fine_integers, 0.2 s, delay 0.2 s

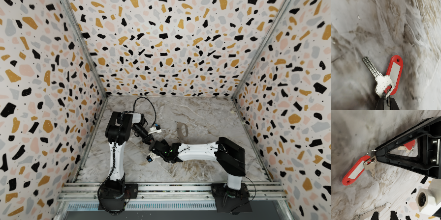R 246 74 75, 69 17 -70, 53 54 65, 13. L 272 123 15, -43 -67 -61, -73 -14 67, 7. Camera -144 77 874, 64 -3 -76, -1 -100 3
24640,7425,7524,10882,21969,6635,1252,27214,12319,1539,18691,-12029,-9,739

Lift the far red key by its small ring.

24651,7429,7532,10875,21966,6637,1272,27459,12468,1884,18823,-12307,68,656
